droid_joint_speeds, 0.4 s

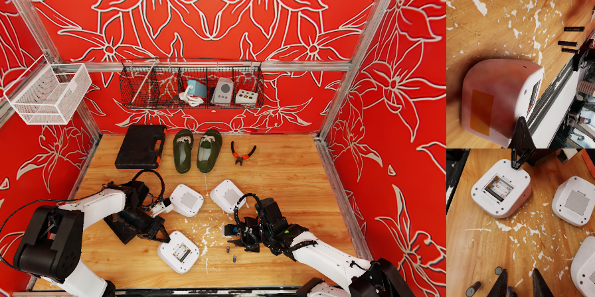R joints 32 68 26 -7 -35 -50, 192 -75 91, 16 77 -62, 97 -2 23, 25. L joints -11 94 50 -57 44 15, 192 146 67, -27 -66 -70, -25 -66 71, 0. Camera -110 -45 873, 67 0 -75, 0 -100 0

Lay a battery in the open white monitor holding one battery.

[-0.51, 0.09, -0.37, 0.60, -0.56, 0.29, 0.73, 0.00, 0.01, 0.01, -0.01, 0.00, 0.01, 1.00]
